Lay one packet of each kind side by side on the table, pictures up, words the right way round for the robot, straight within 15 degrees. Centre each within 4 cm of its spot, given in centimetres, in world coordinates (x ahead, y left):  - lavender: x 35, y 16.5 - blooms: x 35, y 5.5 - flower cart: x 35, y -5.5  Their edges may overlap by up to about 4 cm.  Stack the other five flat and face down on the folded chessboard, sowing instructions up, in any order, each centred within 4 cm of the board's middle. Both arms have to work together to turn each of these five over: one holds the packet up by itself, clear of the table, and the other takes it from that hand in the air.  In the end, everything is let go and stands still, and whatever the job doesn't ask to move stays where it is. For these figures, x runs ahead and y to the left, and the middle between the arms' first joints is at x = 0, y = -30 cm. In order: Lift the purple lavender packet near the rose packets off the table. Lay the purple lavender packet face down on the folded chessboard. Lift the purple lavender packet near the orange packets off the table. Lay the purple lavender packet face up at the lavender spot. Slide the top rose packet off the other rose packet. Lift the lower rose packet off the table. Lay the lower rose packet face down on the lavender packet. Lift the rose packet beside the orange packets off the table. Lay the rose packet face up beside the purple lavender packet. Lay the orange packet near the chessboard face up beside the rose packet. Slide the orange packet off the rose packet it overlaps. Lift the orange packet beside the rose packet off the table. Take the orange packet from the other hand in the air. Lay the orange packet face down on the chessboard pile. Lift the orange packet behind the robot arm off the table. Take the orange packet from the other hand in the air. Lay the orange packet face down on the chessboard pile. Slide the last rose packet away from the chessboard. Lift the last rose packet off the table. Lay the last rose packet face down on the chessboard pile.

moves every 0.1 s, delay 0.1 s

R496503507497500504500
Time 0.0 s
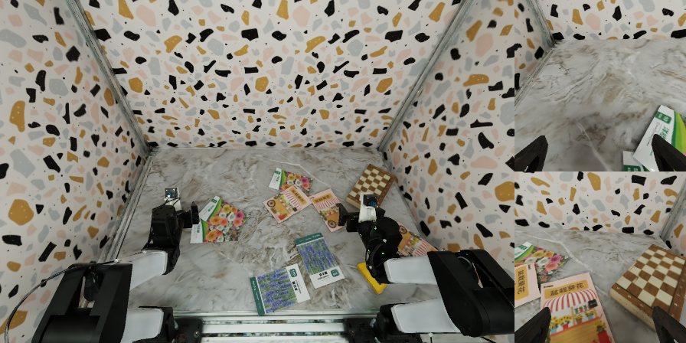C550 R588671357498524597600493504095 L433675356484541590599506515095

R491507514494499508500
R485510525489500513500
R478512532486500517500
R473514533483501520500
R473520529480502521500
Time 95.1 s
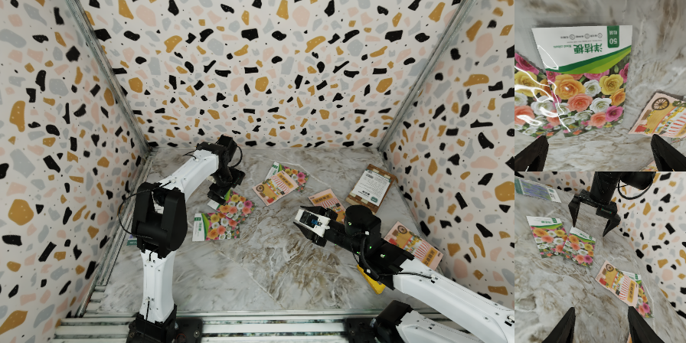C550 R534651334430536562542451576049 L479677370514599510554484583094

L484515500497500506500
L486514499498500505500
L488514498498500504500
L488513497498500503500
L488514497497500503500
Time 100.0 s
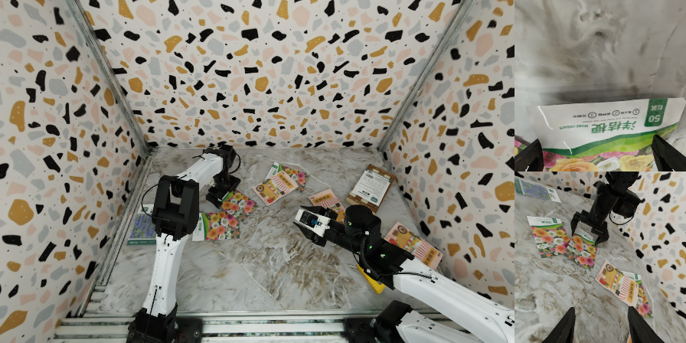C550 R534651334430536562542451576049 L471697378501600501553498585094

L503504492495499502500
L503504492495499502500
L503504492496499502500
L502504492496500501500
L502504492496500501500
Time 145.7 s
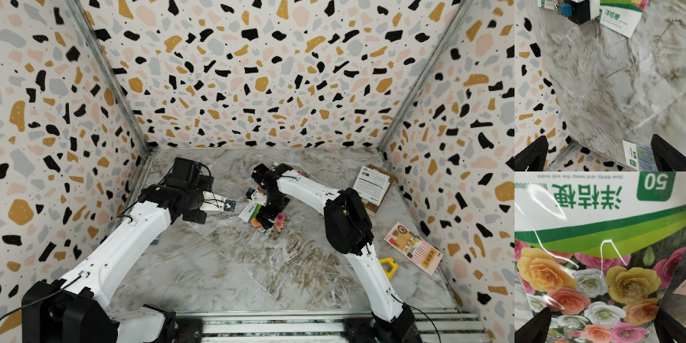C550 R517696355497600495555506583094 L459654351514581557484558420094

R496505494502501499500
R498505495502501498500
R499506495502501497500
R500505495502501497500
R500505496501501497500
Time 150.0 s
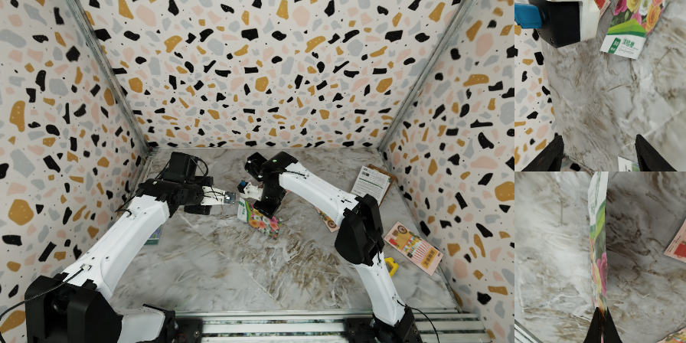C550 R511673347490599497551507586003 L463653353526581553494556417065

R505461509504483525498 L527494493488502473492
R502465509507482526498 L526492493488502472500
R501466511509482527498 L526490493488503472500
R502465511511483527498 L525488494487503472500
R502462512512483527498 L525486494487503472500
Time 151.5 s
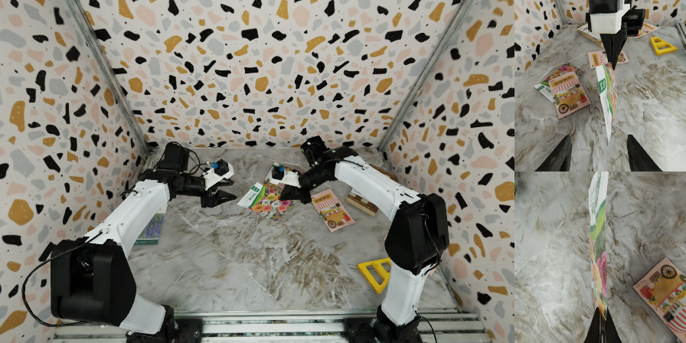C550 R523659354434575494499507600003 L483644351585547523524505403050

R500475501506499506498 L509494497497503492500
R500475502506499506498 L506497496498503494500
R500477502505500505498 L505498496499503495500
R500485502504500504498 L504499496499503496500
R500493502 L504499496499503496500
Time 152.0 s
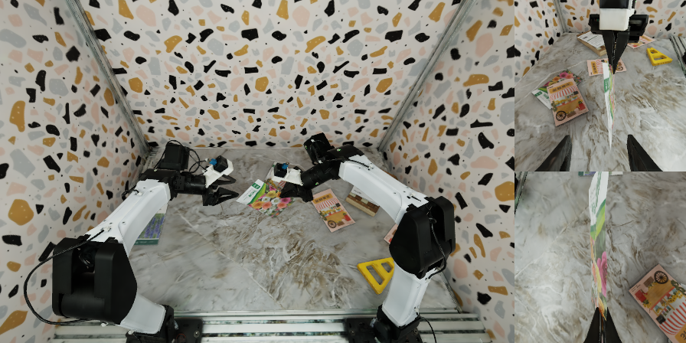C550 R523654354431572497497502600003 L485643352588542522524502403050

R500499502 L503501496499502497500
L502501497
L501502497
hold
hold
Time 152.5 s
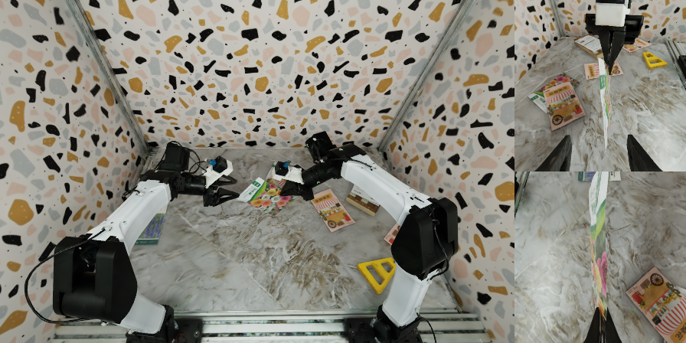C550 R523652354429571498497501600003 L486642351590539520522500402050

hold
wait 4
L510503503
L517506505500500501500
L519507506
L516508509500499502495
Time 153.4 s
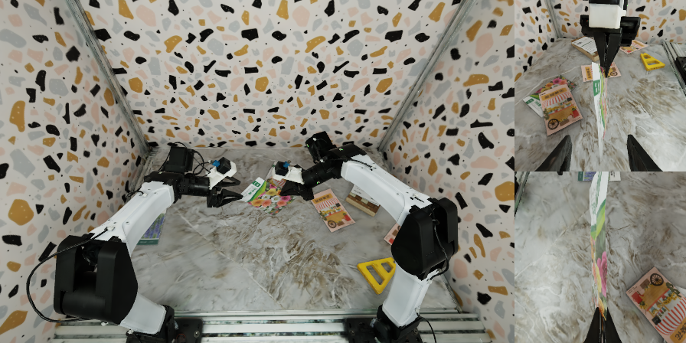C550 R523652354429571498497501600003 L489643350591538518520500402050

L511510511500497502495
L510511511500497502500
L508510510500497502500
L508509509500497502500
L504508508500497502500
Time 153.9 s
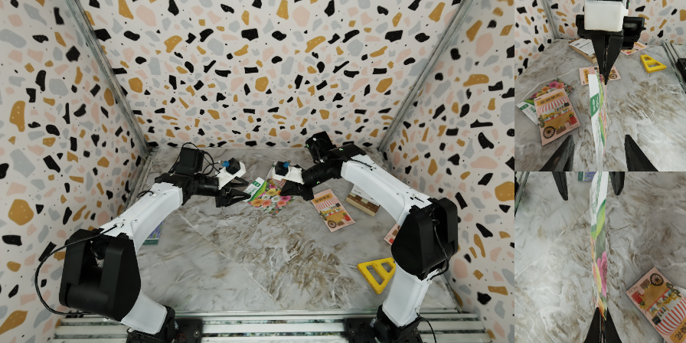C550 R523652354429571498497501600003 L495645351591538517519499402046

L505508508500498502491
L505508508500498503491
L506508508501498503493
L504506507501498502482
L501504508501497502484
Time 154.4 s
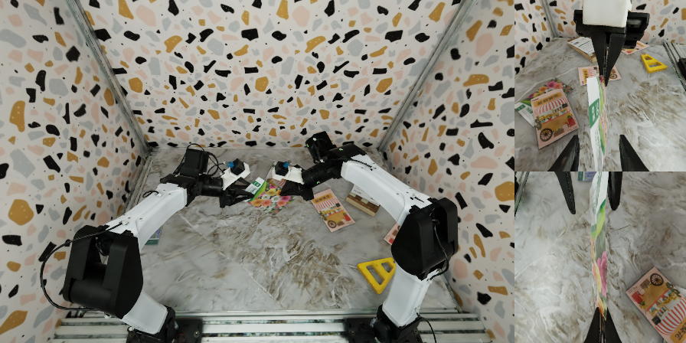C550 R523652354429571498497501600003 L497646352590539517519499402032

L499504507501497502492
L499505506501497502500
L499505505501498502500
L499505505
L499503505500499502491
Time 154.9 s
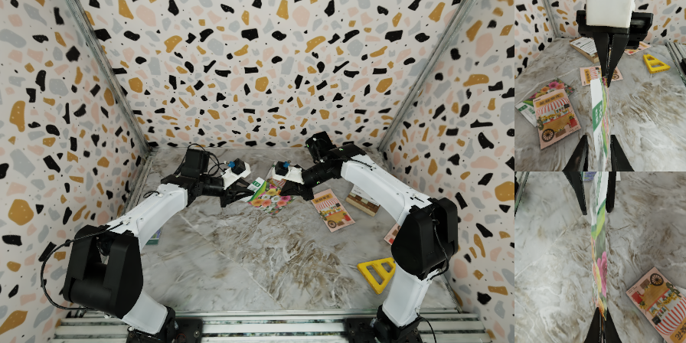C550 R523652354429571498497501600003 L497647352590539519520499402020

L500503504500499501491
L500501502501499501488
L500498502501500500490
R499501497 L499498502501499500494
R499501497 L499498502501499500495
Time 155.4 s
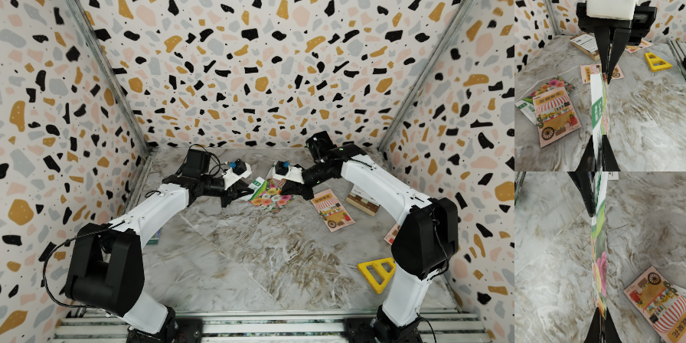C550 R523652355430571499498500600003 L498648353590540519521499402005

R499501497 L499498502
R499501498 L499498502
R499501498 L499498502
R500501498 L499498502
L499498502
L499498501
R499501498 L500498501
R499501498 L500498501
L500498501
L500498501
L500498501
L500498501
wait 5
R500500500499500500539
R500500500499500500539
R500499501500500500524 L500498498
R500497504 L500499495
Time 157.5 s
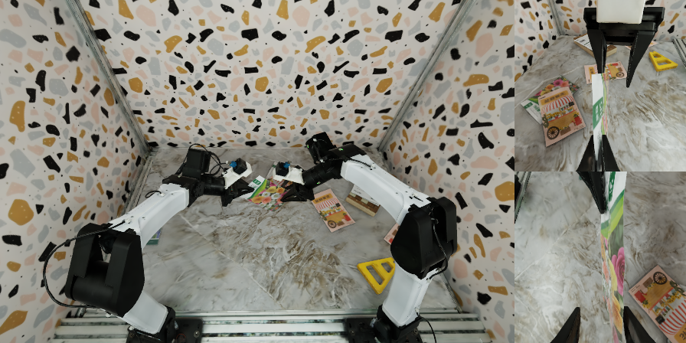C550 R523653354430571496497503600040 L498648354589541521523501403005

R500496505503501500500 L501500494498502499496
R500497505503501500500 L501500494498502499496
R500497504503500500500 L501500495498502499496
R500497504503500500500 L501501495498502499496
R505492504 L501501496
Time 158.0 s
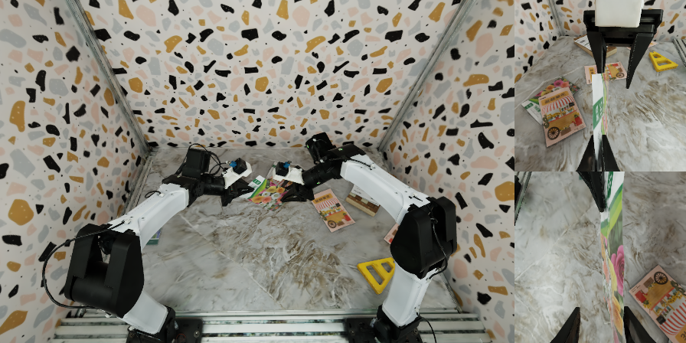C550 R523653354430571496498504600040 L498647354589540521523501403005

R510486504 L501501497
R519477502 L500501498
R527472500
R534484501497505495530 L497502501497497501496
R537496501493511492530 L493503503494493502496
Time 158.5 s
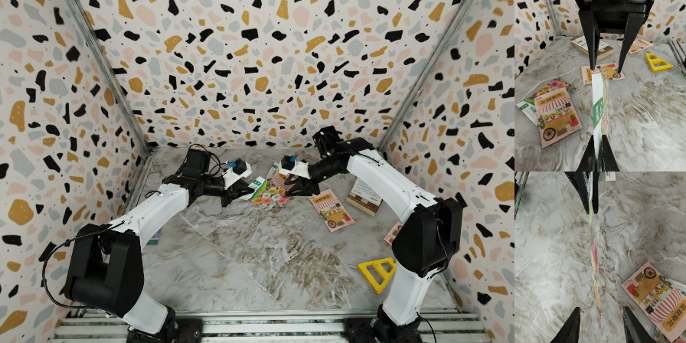C550 R528648357430571499500501600047 L498647353590540519521499402005

R537509501490515489516 L488504505489487503496
R537516503490518486500 L483506507485481504496
R536520503489521485500 L479509509482477505496
R536524502489522485500 L477513509480475505496
R537525502489523485500 L476517509479474505496
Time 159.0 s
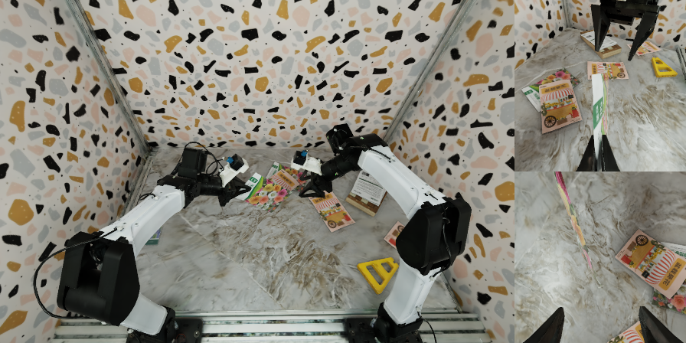C550 R540651360439579504520510598070 L495646354586544527535489407005

R538523504491524485500 L475518508479473504496
R538521505493525486500 L473518508480473503496
R537521505494525486500 L473517508481472503496
R538520505494525486500 L472516508482472502496
R537518506496525486500 L472515507482471502496
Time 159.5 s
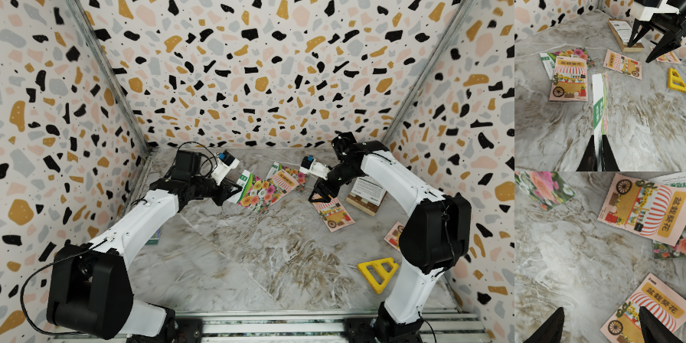C550 R552662361455589507548518586070 L488648355575553539559472424005

R538518505497525486500 L471515507483471501496
R538520502496526486500 L470515507483470501496
R539519502497526486500 L469516506484470500496
R539518502499526486500 L468516505484470500496
R540520501499526486500 L468516504485470499496
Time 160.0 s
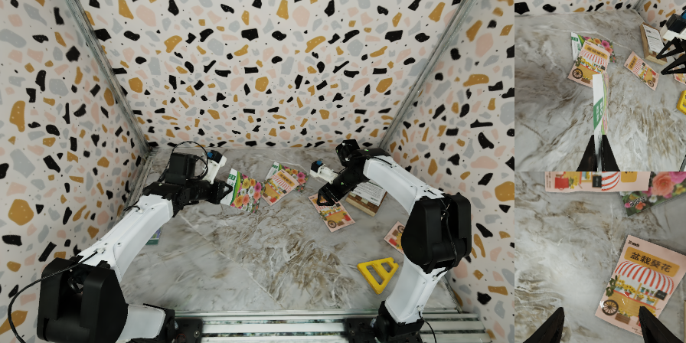C550 R564672362472595510574515566070 L480650355563561549577459451005

R540522501500527485500 L468515504486469499496
R536519501501523487500 L467515503487469499496
R531518501502520488500 L466514502487469498496
R522510502503513492500 L465514502488468498496
R514503502503508494500 L465514501489468498496
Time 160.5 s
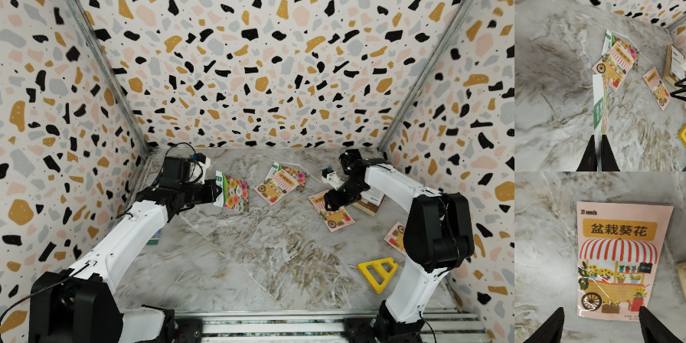C550 R574681361487599512589506544070 L472652355549566556586452481005

R509498502503504496500 L466514500489468498496
R507497500502503496500 L465514499490468497496
R507497499501502497500 L464513498491467497496
R506497498501501497500 L464514497492467497496
R505497498 L464513496492467497496
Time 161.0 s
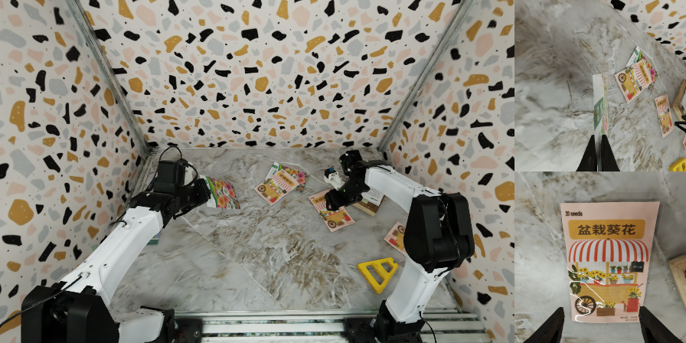C550 R576683362491599514592503538070 L463653354532571562583447519005

R504497498 L463513496493467497496
R502497500 L462513495494467497496
R501498500 L462513494494467497496
L462513493495466497496
L462512492496466498496
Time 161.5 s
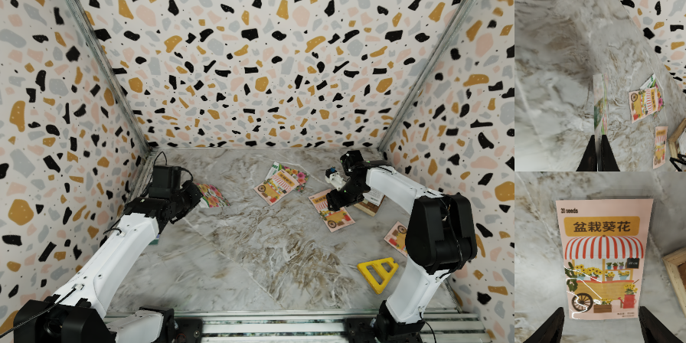C550 R578682362493599515592501538070 L454655353515574565567444548005

L462513490497466498496
L461512489497466498496
L461512488498466498496
L461513488498466498496
L462514486499466498496
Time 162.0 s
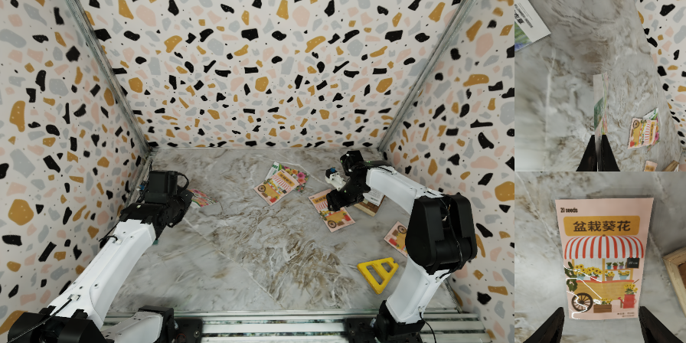C550 R578682362493599515592501538070 L445657351499576565546442568005

L462514485500465498496
L462515484500465499496
L461516483501465500496
L464517484500469501496
L468517485500473502496
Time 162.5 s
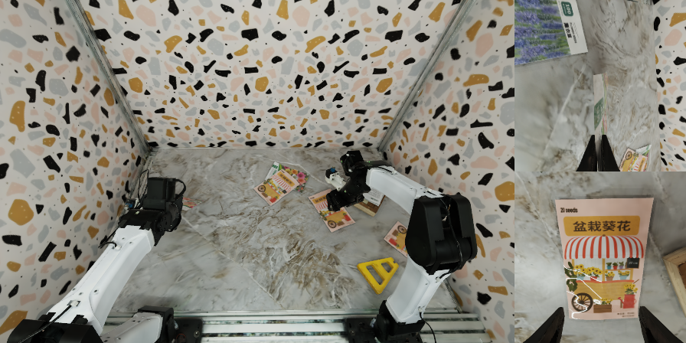C550 R578682362493599515592501538070 L435661346480577561513440579005

L476519490501480502496
L482524493501486503496
L485524497501490504496
L487520500501492504496
L488526497501493504514
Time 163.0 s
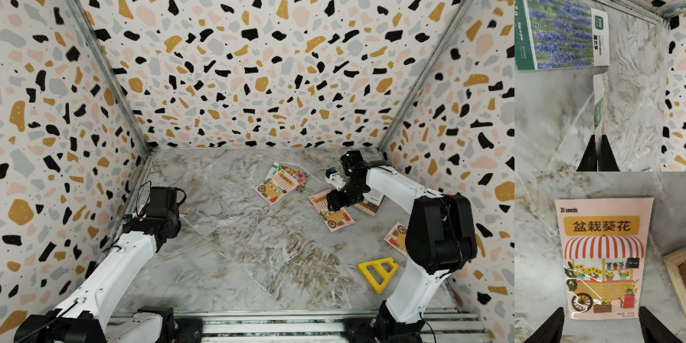C550 R578682362493599515592501538070 L431668343472577557500441581005

L488536490501494505508
L488533489500494505505
L489532489501494505510
L489530492503494504511
L490528491502495504506
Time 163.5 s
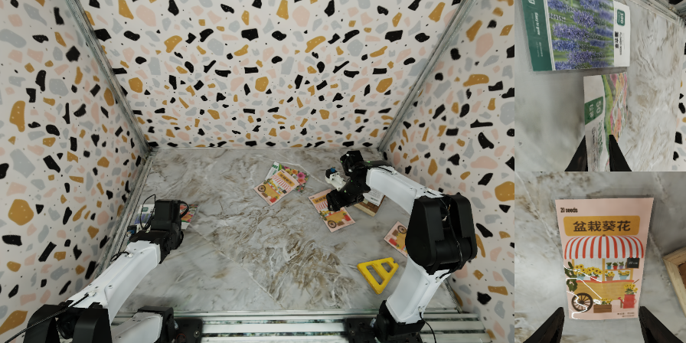C550 R578682362493599515592501538070 L431679340472578556499442581017

L490532489501495504511
L491532490503495504511
L491528491503495504506
L491515480502495504500
L491499473504495505500
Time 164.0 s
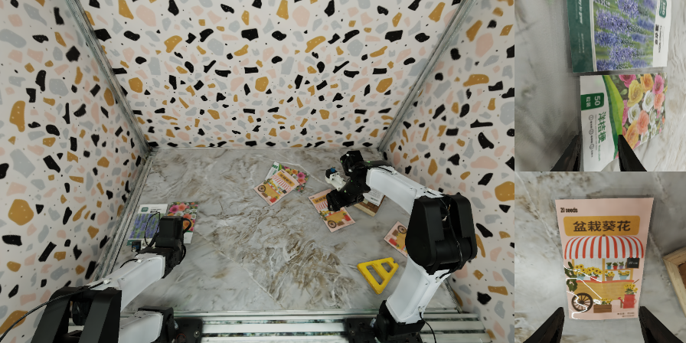C550 R578682362493599515592501538070 L430693333471579554499443582033

L490496476504495505500
L490494471500495505500
L491495467496495505500
L491497470495495505500
L491496474493495505500
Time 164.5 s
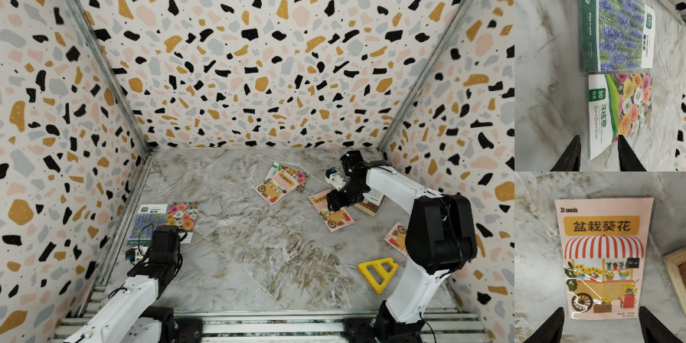C550 R578682362493599515592501538070 L430686327471573562498434575033

L491498478491495505500
L492493482492496505500
L493486488496496505500
L492487491496495505500
L492493491495495505500
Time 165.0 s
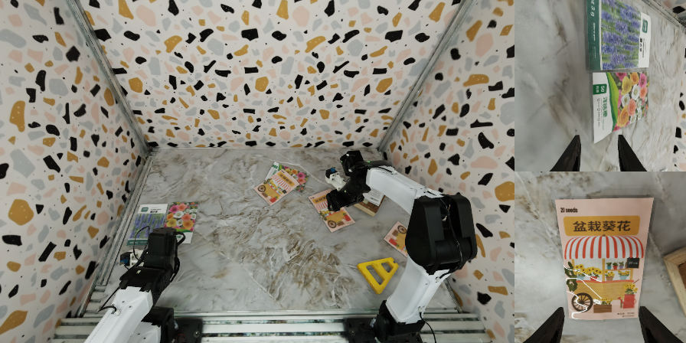C550 R578682362493599515592501538070 L431682323471574560498437577033

L491495491496495505500
L491495492497495505500
L492492493497496505500
L492490495498496505500
L492492496499496505500
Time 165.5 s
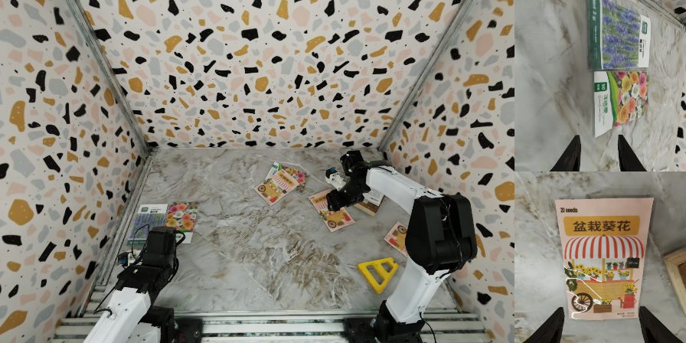C550 R578682362493599515592501538070 L431679321471576558498439579033

L491497496499495505500
L491500496498495505500
L491500497498496505500
L491500497498496505500
L491499498499496505500
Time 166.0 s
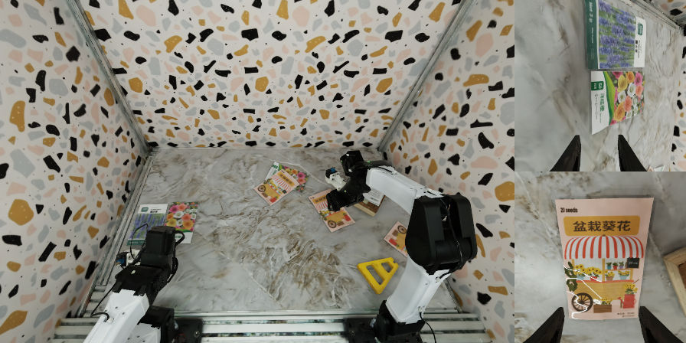C550 R578682362493599515592501538070 L431678320471576558498438579033

L492499498499496504500
L494498499500497503500
L497499500
hold
hold
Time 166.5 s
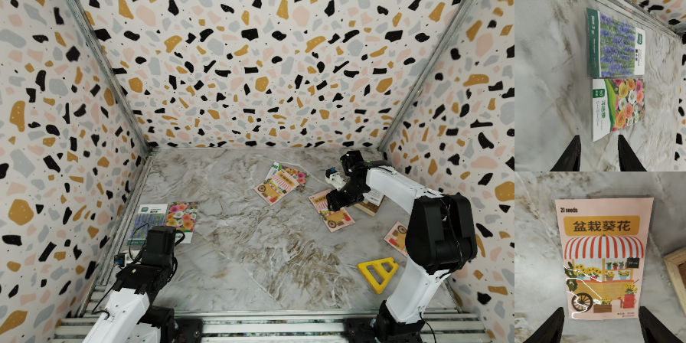C550 R578682362493599515592501538070 L429677320465575557498439579033

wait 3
R497499512
R494498524
R489498538
R486504544
R487510536496500500500
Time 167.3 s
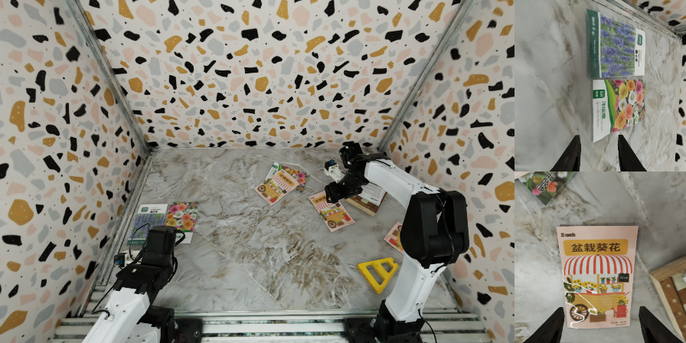C550 R576679371493598519593499538070 L429677320465575556497439579033

R484515532494500499500
R482517531494500499500
R482518529495500499500
R484524522494500499500
R486529516494500499500
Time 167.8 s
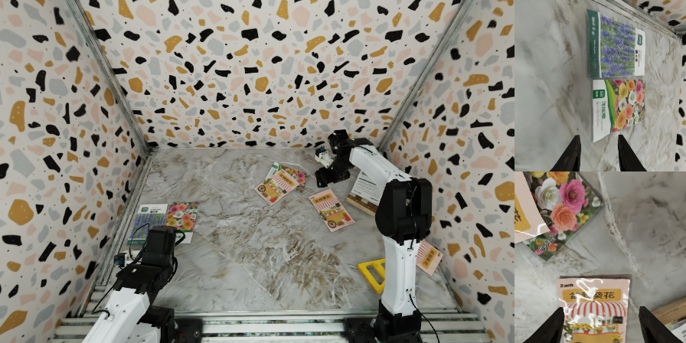C550 R571680388492598520592499538070 L429677320465575556497439579033

R491539508494500499500
R494547501495500499500
R496547498496500499500
R496547499497500499500
R496537501
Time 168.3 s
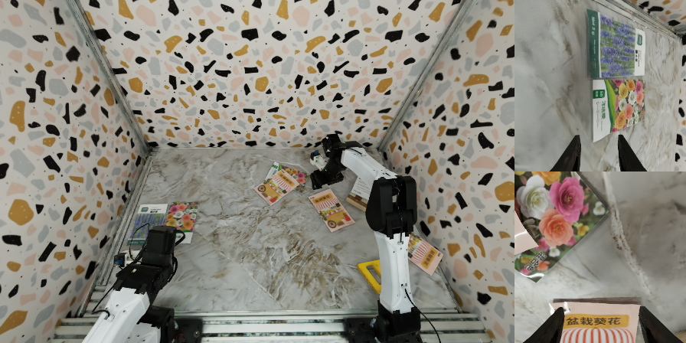C550 R569690390493598516592500538070 L429677320465575557497439579033

R496528502
R496520500
R497517498
R499517491497500500500
R501515486497500500500
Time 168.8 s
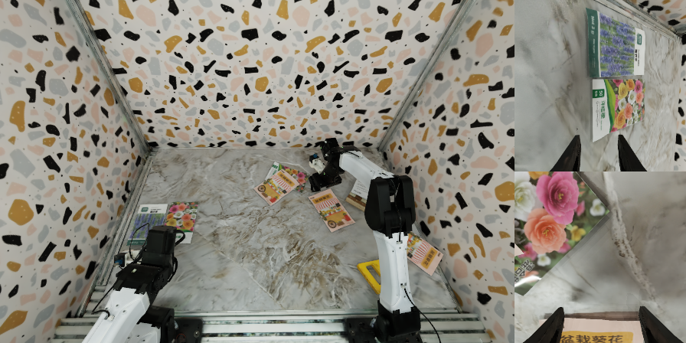C550 R569695391493598517592500538070 L429677320465575557497439579033

R504511479
R507503476
R509503472
R509503473
R511503474
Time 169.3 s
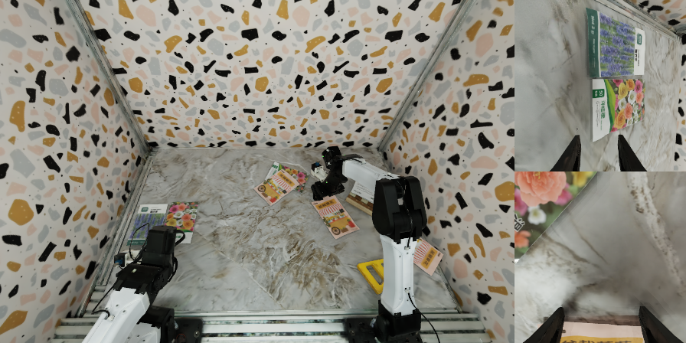C550 R571697381494599515592500538070 L429677320465575557497439579033

R511502475
R508500482
R505499489
R499486502
R495474511
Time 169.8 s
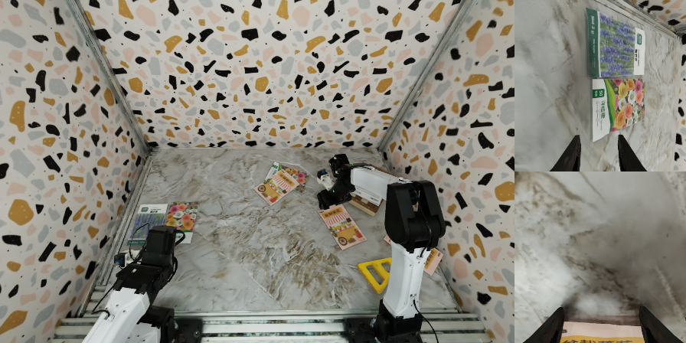C550 R575697372494599514593500537070 L429677320465575557497439579033

R498457511503498501525
R501445508505498502525
R511447489501498503513
R518450478498498503500
R523468468493497504500
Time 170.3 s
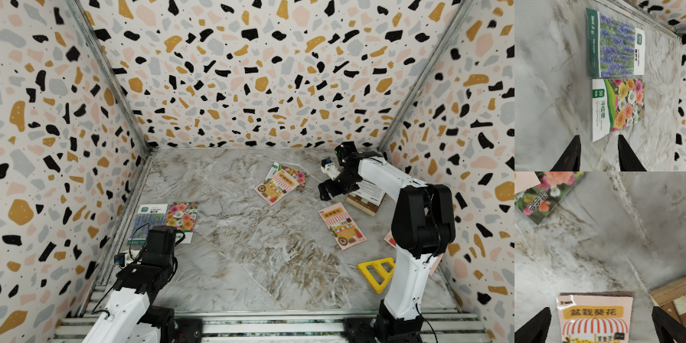C550 R577681374493598519593500537095 L429677320465575557497439579033

R522485462488496505500
R514498464487496505500
R508513465485496505500
R503520468485496505500
R501521473487496505500
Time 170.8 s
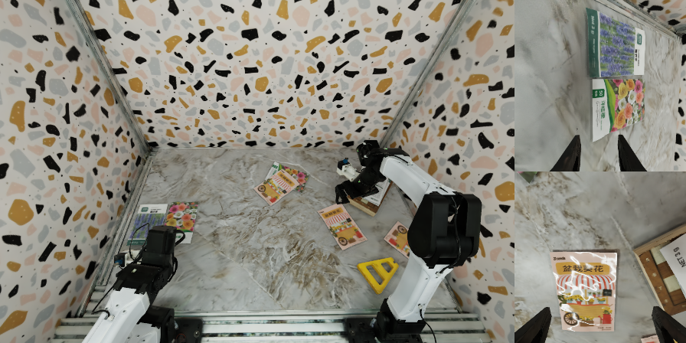C550 R586675364489599510593506536095 L429677320465575557497439579033

R500520478489496504500
R500517483491497504500
R499517487492498503500
R498517489492498503500
R497518490492498503500
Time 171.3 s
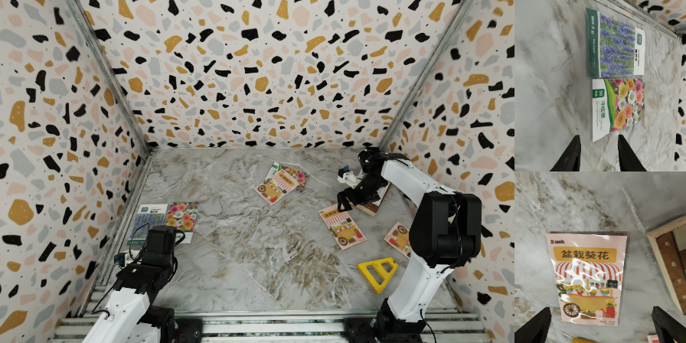C550 R588679359487599503592511538095 L429677320465575557497439579033

R497520490492498503500
R497522489491499503500
R497522489491499503500
R497519491492499503500
R497516493493499503500
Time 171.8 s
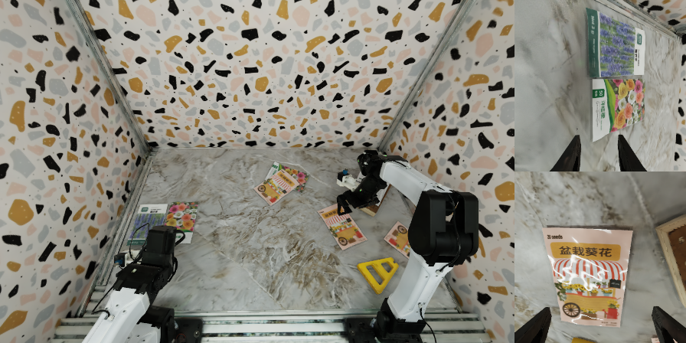C550 R588682357487599499592513537095 L429677320465575557497439579033

R497514494494499503500
R497513494495499502500
R497512494495498502500
R497512494495498502500
R497510495495499502500
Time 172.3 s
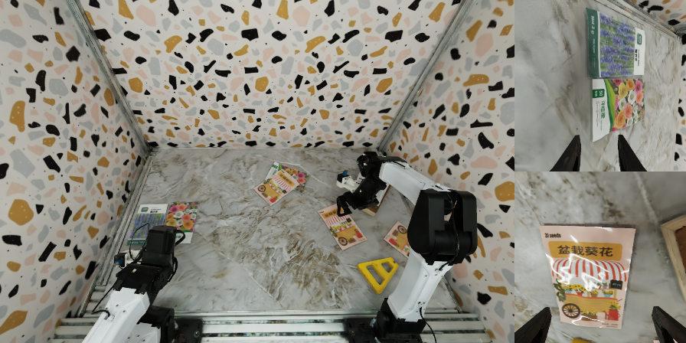C550 R588683356486599497592514537095 L429677320465575557497439579033

R498506496497499502500
R499502497
R500499498
R500499498
hold
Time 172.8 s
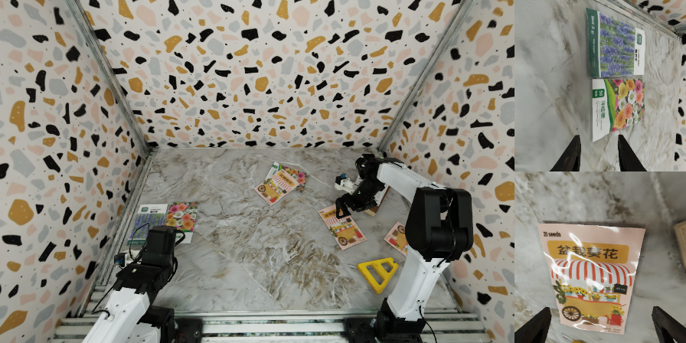C550 R587686356484599494591517538095 L429677320465575557497439579033

hold
hold
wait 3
R502510493500501499500
R504520485500502499500
R504525488
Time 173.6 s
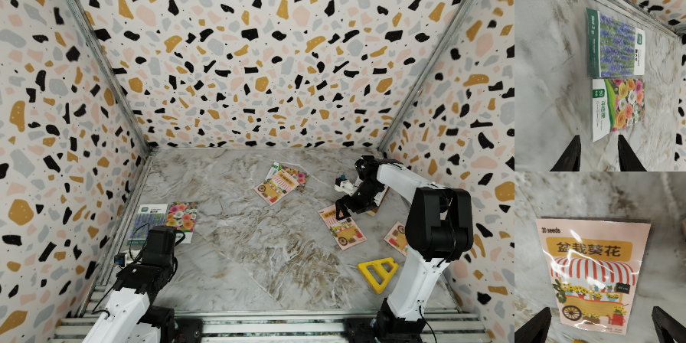C550 R587688353484598491591518537095 L429677320465575557497439579033

R504520501504502499500
R502511515508502499500
R502510515508501499500
R502509513506501499500
R502509513506501499500
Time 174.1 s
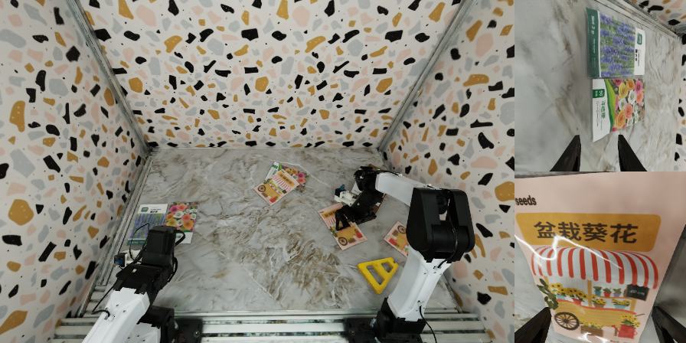C550 R588694348484598488591520536095 L429678320465575557497439579033

R502508513505501499500
R502508513505501499500
R501508512505501499500
R499507512505501499500
R496507511505501499500
R492507509505501499500
R490507508505501499500
R488507506505501499500
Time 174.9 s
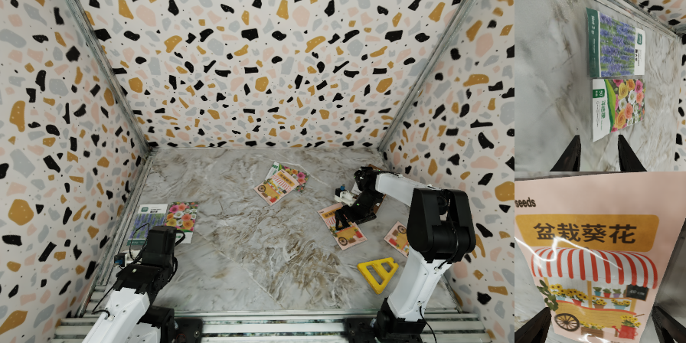C550 R588694348484598489592519535095 L429678320465575557497439579033

R487507506504500499500
R486507505504500499500
R485507503504500499500
R486506502503500500500
R487506503503500499500
